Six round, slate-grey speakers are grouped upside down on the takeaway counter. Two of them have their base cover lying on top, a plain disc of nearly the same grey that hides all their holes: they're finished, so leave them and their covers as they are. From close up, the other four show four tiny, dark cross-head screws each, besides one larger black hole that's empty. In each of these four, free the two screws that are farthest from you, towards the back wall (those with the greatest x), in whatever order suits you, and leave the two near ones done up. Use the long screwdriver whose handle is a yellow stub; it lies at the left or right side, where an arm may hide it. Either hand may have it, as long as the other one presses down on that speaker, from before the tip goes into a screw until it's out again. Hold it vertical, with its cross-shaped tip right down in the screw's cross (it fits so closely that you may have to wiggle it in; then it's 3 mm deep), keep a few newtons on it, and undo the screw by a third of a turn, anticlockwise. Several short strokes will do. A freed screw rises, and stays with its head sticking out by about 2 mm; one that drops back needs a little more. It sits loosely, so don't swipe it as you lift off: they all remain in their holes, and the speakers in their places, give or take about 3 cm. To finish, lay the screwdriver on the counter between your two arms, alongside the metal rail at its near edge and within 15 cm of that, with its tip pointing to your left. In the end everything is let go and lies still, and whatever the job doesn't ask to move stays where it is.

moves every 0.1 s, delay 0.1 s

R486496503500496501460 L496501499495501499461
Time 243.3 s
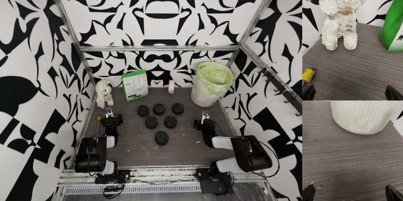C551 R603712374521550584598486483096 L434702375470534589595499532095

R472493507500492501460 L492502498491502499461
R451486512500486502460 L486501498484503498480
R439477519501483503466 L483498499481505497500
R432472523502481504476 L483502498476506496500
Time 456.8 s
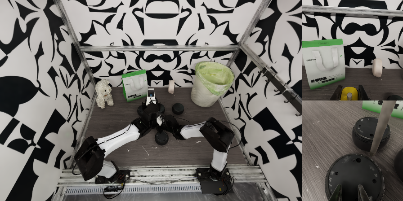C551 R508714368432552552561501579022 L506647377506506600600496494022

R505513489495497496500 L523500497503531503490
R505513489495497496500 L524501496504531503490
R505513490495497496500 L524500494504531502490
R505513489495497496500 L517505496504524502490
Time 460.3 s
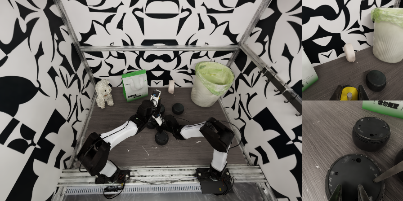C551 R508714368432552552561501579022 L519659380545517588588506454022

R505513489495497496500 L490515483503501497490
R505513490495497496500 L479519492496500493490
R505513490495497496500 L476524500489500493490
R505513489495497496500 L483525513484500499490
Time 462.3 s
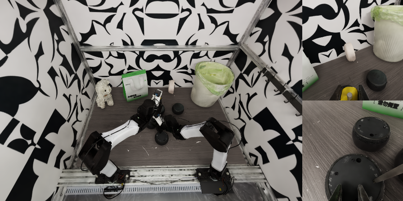C551 R508714368432552552561501579022 L520660381545519588588506454022

R505513489495497496500 L491509491501500498490
R505513490495497496500 L490508490501500497490
R505513490495497496500 L490504495501500496490
R506513490495497496500 L490500499500500496490
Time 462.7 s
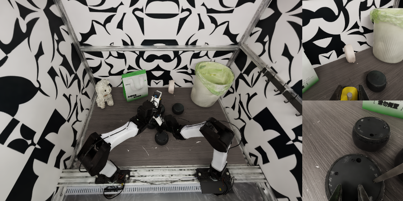C551 R508714368432552552561501579022 L518659379545515588589506454022

R506513489495497496500 L492500500499500497490
R505513490495497496500 L492501500499500497490
R505513489495497495500 L493501499
R505513489495497495500 L493501499
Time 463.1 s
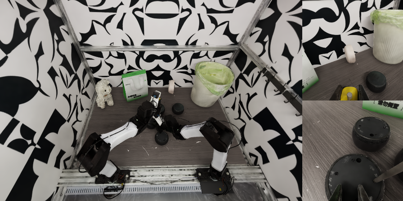C551 R508714368432552552561501579022 L518659380545514588589504454022

R506513490495497496500 L494501498
R506513490495497496500 L494501498
R505513490495497496500 L495501498
R505513489495497496500 L496501498
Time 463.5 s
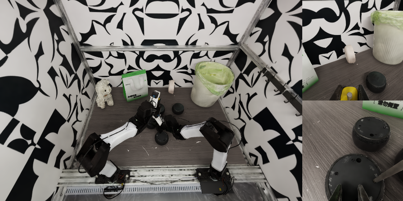C551 R508714368432552552561501579022 L517659379545514588589503454022

R505513489495497496500 L498501499
R505513490495497496500
R506513490495497496500
R505513490495497496500
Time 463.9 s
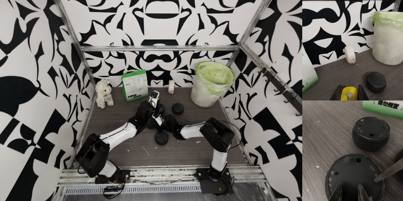C551 R508714368432552552561501579022 L516659379545513588589502454022

R505513489495497496500 L501511499497500502490
R505513490495497496500 L502522498494501504490
R506513490495497495500 L501526497493501504490
R506513490495497495500 L500531496493501505490
R505513490495497496500 L497530496494500504490
R505513490495497496500 L494530496494498504490
R505513489495497496500 L492530497494491504490
R505513489495497496500 L491529498495483505490
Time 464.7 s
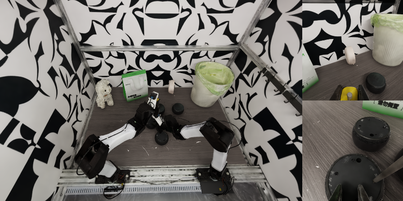C551 R508714368432552552561501579022 L515659378545510589589501455022

R506513490495497495500 L490529498495476506490
R505513490495497496500 L490528498495472507490
R505513490495497496500 L490527500495470507490
R505513489495497496500 L490526502495469507490
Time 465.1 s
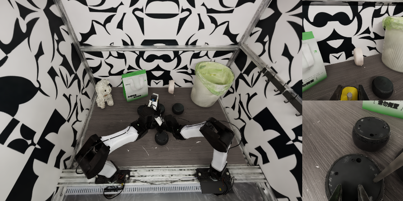C551 R508714368432552552561501579022 L514659376525508596597501475022

R505513490495497496500 L491524503495469507490
R505513489495497495500 L491523502495469507490
R506513490495497496500 L492522502495469506490
R506513490495497496500 L493521501495470506490
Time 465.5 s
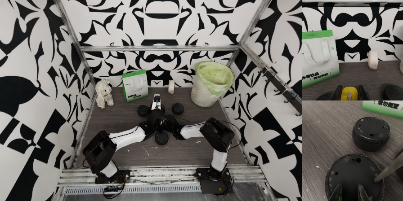C551 R508714368432552552561501579022 L513659377498507600600501502022

R505513489495497496500 L498520501495475506490
R505513489495497496500 L502518500496481506490
R505513490495497496500 L502513500497487503490
R506513490495497496500 L501508499499492501490
